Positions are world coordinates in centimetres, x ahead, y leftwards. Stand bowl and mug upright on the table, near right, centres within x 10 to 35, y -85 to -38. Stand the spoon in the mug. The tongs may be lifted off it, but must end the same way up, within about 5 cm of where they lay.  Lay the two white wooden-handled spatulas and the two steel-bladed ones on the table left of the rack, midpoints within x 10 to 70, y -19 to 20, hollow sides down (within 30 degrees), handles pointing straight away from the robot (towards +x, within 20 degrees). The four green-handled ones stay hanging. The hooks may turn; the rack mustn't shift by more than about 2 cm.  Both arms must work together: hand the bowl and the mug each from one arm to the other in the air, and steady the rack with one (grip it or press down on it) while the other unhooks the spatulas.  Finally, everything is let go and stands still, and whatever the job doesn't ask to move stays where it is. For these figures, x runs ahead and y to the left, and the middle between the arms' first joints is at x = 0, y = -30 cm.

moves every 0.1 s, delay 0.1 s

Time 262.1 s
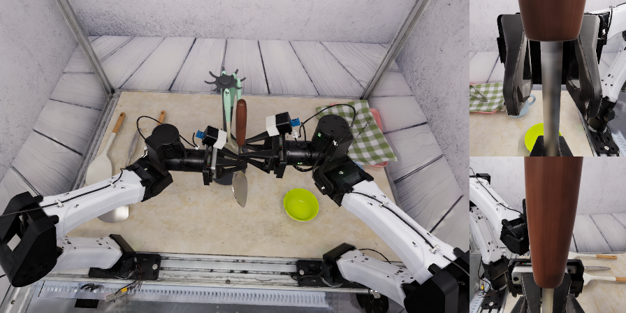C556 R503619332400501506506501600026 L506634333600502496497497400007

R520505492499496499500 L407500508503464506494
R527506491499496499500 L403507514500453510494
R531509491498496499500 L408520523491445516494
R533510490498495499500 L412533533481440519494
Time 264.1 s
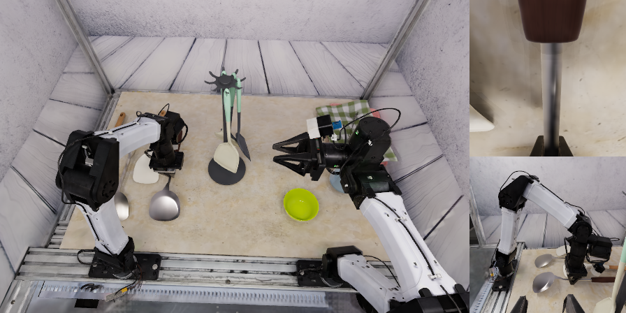C556 R523619331400500506506502600026 L446701361499600493600500496007

L498510491496499500494
L498504489495501501494
L498503486494501501518
L497502485493500501518
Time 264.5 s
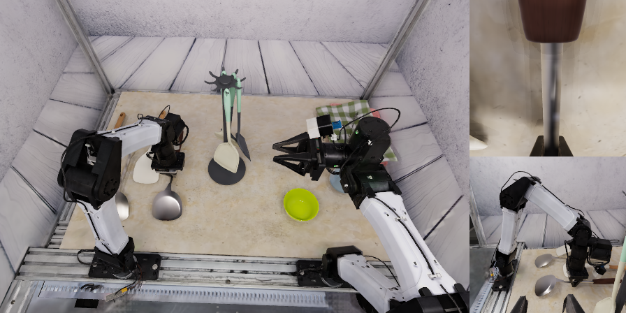C556 R523620331400500506506502600026 L447703363500600496600499496008

L496502485493500501515
L496502485493500501500
L497502485493500501500
L497502485493500502500
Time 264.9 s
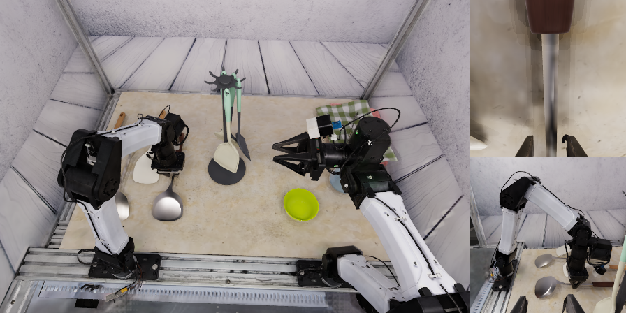C556 R523620331400500506506502600026 L447703363501600496600499496024

L496492487494499501500
L496481492496498500500
L497462495
L498445499
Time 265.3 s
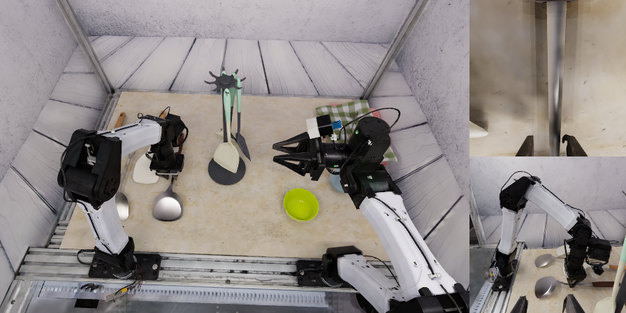C556 R523620331400500506506502600026 L446702360499600491600500497024

L497433498
L496430494
L495448488497500502500
L495466484494501503500
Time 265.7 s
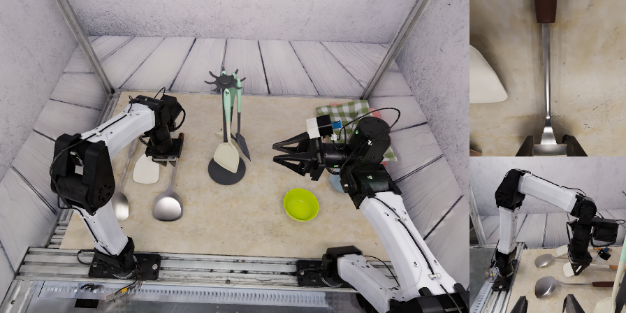C556 R523620331400500506506502600026 L447683364502600496600498497024

L495483484494501503500
L496491488495501502500
L497495493
L498495496
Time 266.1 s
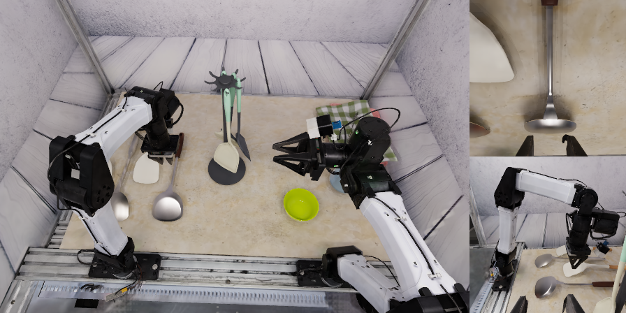C556 R523620331400500506506502600026 L446678360500600491600500497024

L499496499
L499496500
L499497500
hold
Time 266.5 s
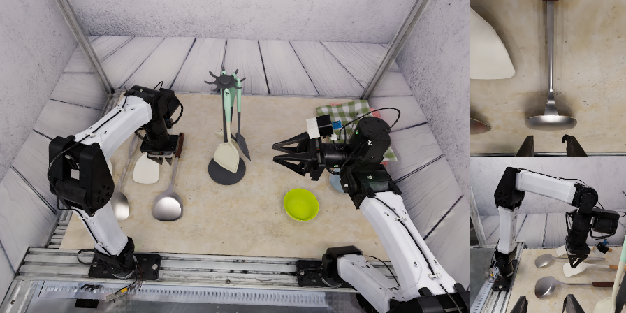C556 R523620331400500506506502600026 L446677360500600490600500497024

hold
hold
hold
hold
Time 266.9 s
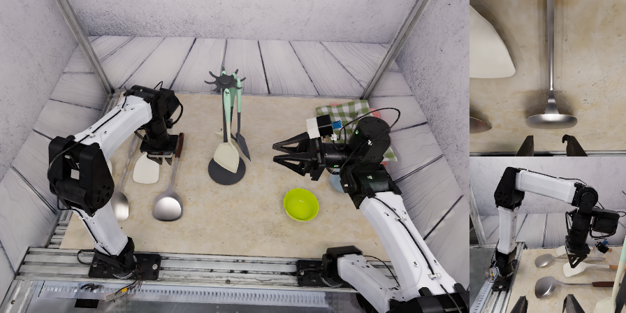C556 R523620331400500506506502600026 L446677360500599490600500496024

hold
hold
hold
hold
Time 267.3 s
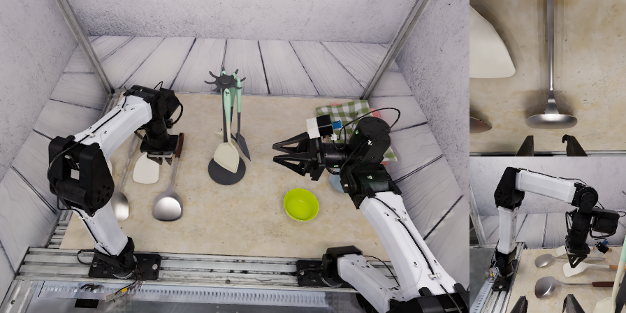C556 R523620331400500506506502600026 L446677360500599490600500496024

hold
hold
hold
hold
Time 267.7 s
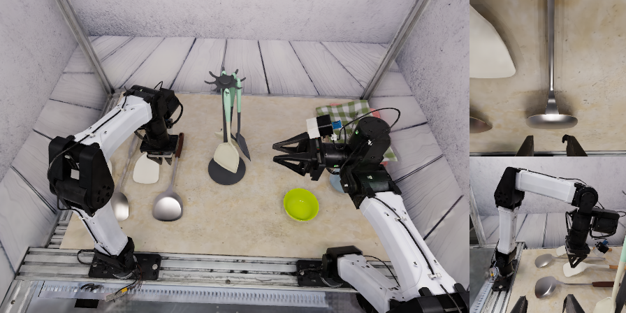C556 R523620331400500506506502600026 L446677360499599490600500496024

hold
hold
hold
hold
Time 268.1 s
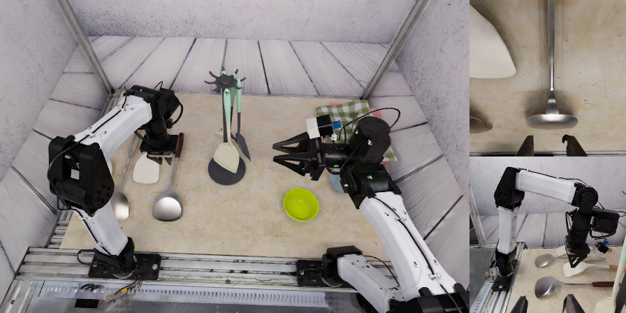C556 R523620331400500506506502600026 L446677360499599490600500496024

done
